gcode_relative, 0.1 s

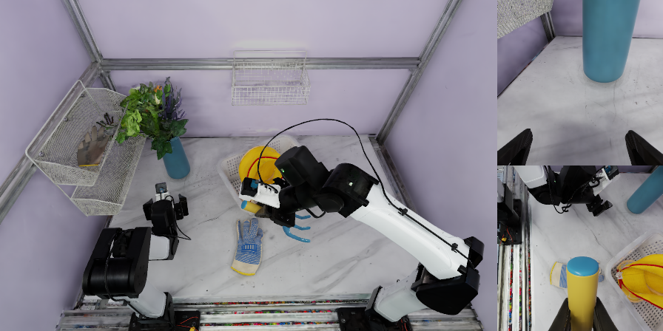R 203 29 301, 19 63 -76, 98 -14 13, 21. L 382 353 74, 89 27 -36, 26 -96 -9, 93. Camera -126 63 877, 64 -1 -77, -2 -100 0

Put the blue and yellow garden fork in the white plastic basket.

T1 G91 G1 X11.6 Y-7.7 Z0.0 A1.2 B0.1 C-1.6 S0.0
